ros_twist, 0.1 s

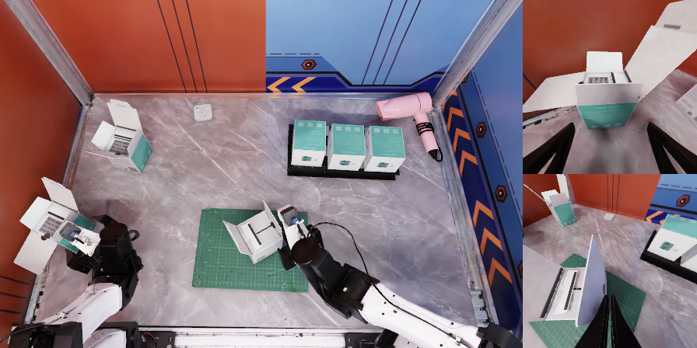R 259 -59 137, 75 41 -51, 48 -88 1, 4. L 253 446 90, 48 82 -31, 87 -49 6, 93. Camera 6 -14 950, 44 1 -90, 1 -100 -1

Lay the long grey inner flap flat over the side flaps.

right_twist: {linear: {x: -0.018, y: 0.098, z: 0.038}, angular: {x: -0.08, y: 0.27, z: 0.05}}
right_gripper: {position: 0.003}
left_twist: {linear: {x: 0.000, y: 0.000, z: 0.000}, angular: {x: 0.00, y: 0.00, z: 0.00}}
left_gripper: {position: 0.094}
